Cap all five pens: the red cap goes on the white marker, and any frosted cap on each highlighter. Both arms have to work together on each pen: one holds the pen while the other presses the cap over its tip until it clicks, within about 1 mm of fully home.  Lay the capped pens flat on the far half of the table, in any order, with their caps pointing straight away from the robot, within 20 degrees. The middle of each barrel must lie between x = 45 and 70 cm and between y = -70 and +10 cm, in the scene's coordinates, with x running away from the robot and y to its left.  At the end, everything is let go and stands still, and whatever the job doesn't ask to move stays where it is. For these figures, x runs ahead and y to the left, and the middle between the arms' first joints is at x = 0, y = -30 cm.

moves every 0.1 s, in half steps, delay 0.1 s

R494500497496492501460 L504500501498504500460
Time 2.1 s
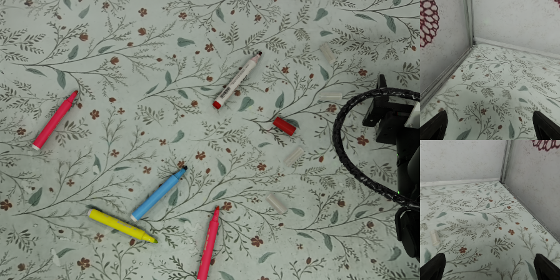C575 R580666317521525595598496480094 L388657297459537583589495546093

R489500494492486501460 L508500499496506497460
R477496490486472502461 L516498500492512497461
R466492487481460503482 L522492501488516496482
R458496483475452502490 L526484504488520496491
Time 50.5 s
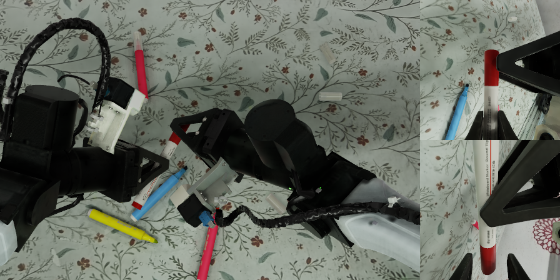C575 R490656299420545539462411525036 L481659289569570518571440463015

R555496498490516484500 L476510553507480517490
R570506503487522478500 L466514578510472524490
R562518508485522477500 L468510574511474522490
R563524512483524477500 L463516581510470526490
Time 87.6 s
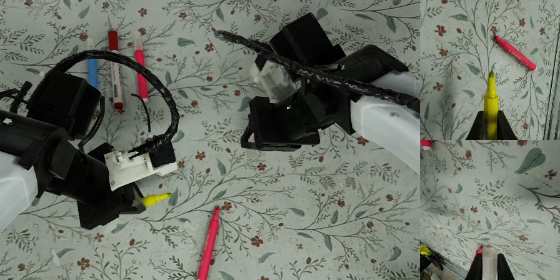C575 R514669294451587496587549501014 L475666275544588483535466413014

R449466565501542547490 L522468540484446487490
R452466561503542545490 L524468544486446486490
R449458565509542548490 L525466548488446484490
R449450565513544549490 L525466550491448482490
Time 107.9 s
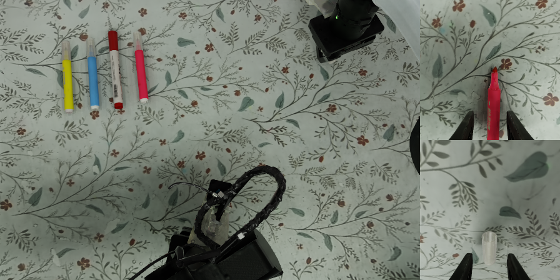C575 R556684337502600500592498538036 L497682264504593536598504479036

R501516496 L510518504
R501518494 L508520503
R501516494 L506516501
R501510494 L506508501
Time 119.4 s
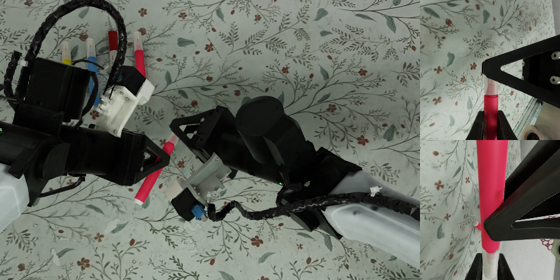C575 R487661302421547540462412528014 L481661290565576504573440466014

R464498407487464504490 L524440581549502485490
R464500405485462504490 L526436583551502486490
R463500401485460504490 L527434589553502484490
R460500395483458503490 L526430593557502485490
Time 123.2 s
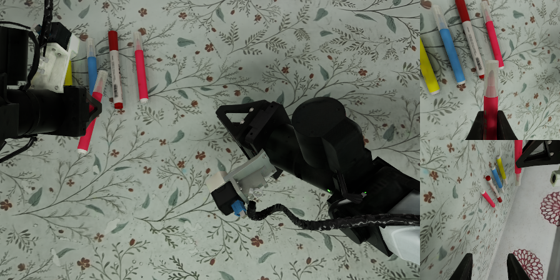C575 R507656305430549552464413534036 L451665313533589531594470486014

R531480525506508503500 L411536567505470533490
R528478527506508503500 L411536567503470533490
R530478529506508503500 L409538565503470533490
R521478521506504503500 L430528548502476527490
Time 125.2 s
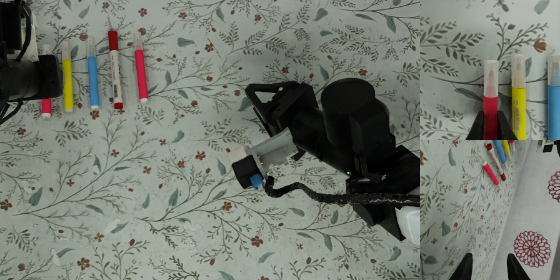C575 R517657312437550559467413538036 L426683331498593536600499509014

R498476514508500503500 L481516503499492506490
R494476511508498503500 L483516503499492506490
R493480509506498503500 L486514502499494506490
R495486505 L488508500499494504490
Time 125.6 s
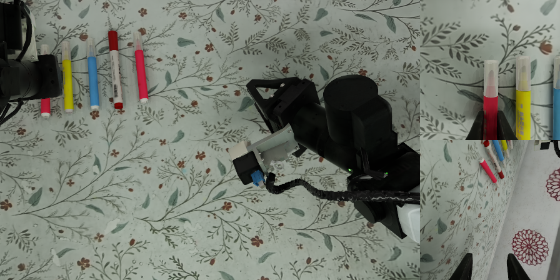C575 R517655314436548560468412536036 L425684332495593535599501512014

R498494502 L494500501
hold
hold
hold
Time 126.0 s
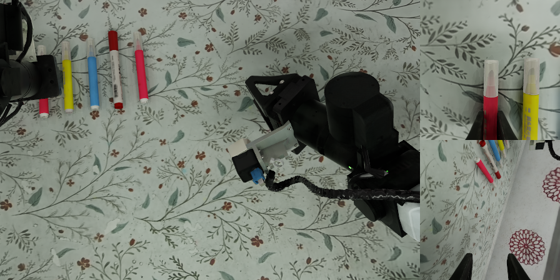C575 R517654314436547560468412535036 L424684332493593536599502514014

hold
L500500500500502500523
L500498500500502500523
L500490500500502500518
L502484500
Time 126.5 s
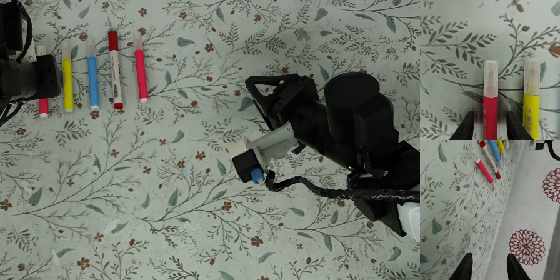C575 R516654314436547560468412535036 L424684332493593536599502514036

L502466498
L505448497
L514418486
L526392476
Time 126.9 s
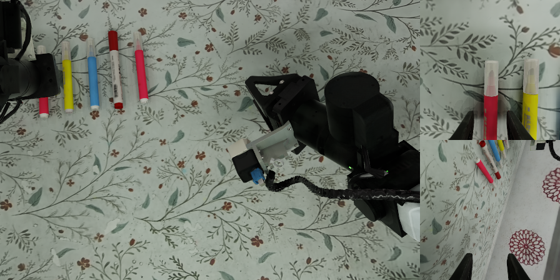C575 R516654314436547560468412535036 L424683332493594534599502514036

L543378458
L557370448
L558394450
L544432450
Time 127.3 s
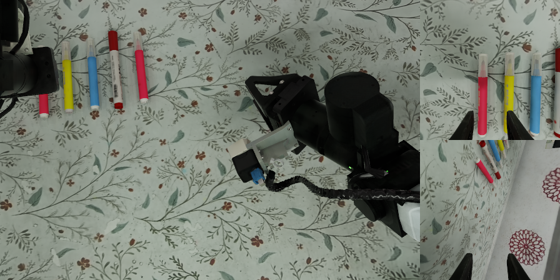C575 R516654314436547560468412535036 L430666328494592538599501512036

L526468451494498501500
L517486454492496501500
L512482461494498501500
L509474471
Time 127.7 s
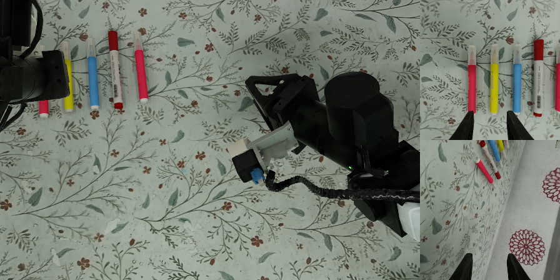C575 R516654314436547560468412535036 L433666323493594535599502514036

L514466474
L516466472
L519468471
L516468472
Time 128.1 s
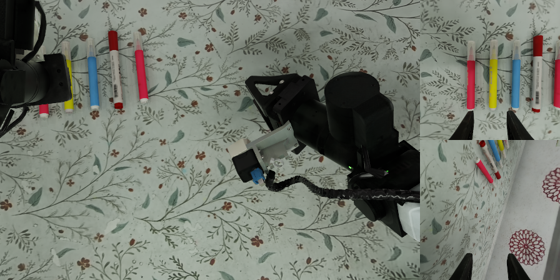C575 R516654314436547560468412535036 L435664322494593535599502513036

L512472476
L505474479
L503476478
L505476481
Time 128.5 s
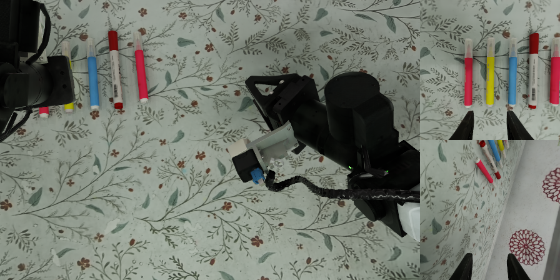C575 R516654314436547560468412535036 L436664321494593535599502514036

L505474481
L504476486
L504486490
L501500494
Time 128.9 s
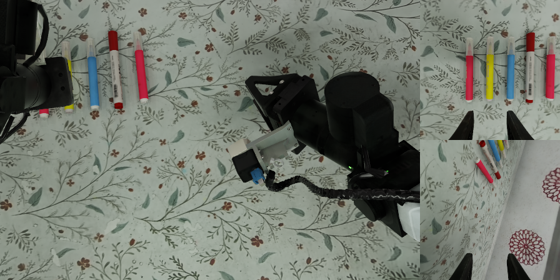C575 R516654314436547560468412535036 L436660320494593537599502513036

L501508496
L500508498
L500506502
L500504502
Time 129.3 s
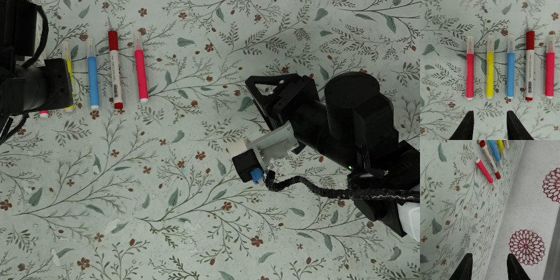C575 R516654314436547560468412535036 L436660319493593535599502513036

L500504502
L500504502
L500504502
L500504502
L500504502
L500504502
L500504502
L500504502
L500504502
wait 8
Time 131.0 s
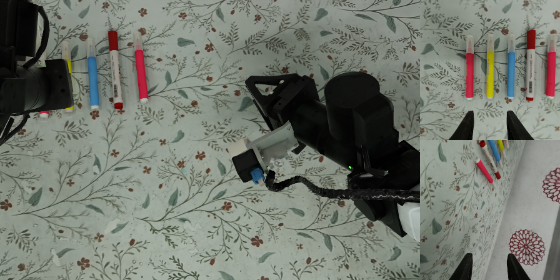C575 R516654314436547560468412535036 L436661319493593535599502513036

hold
hold
hold
hold
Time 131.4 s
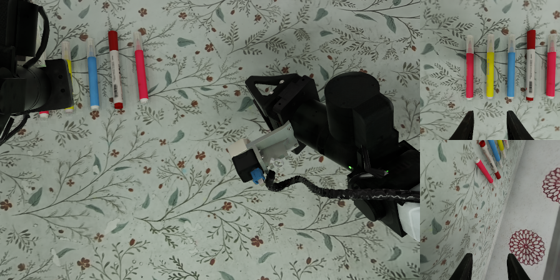C575 R516654314436547560468412535036 L436661319493593535599502513036

hold
hold
hold
hold
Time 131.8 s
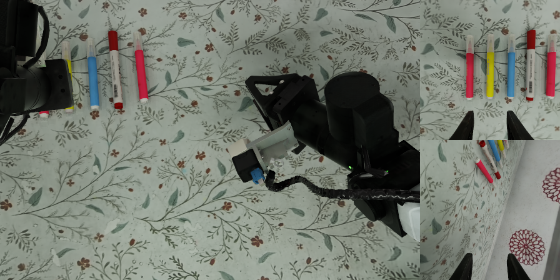C575 R516654314436547560468412535036 L436661319493593535599502513036

hold
hold
hold
hold
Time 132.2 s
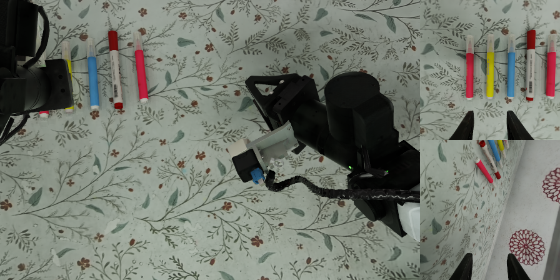C575 R516654314436547560468412535036 L436661319493593535599502513036

done
